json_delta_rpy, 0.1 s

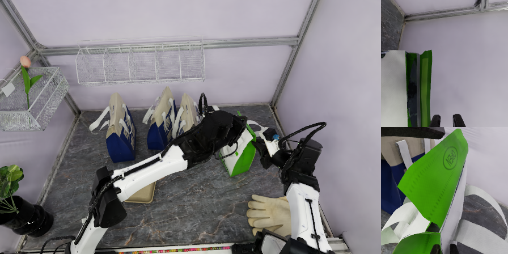R 323 -316 227, 83 49 -27, 55 -81 19, 8. L 357 -259 314, 67 -71 -23, 7 -24 97, 14. Camera -88 -67 824, 64 -1 -77, -4 -100 -2

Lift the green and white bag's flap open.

{"right": {"grip": 0.07}, "left": {"position": {"x": 0.5, "y": -2.0, "z": -1.4}, "rotation": {"roll": 0.3, "pitch": 0.2, "yaw": -0.3}, "grip": 0.14}}
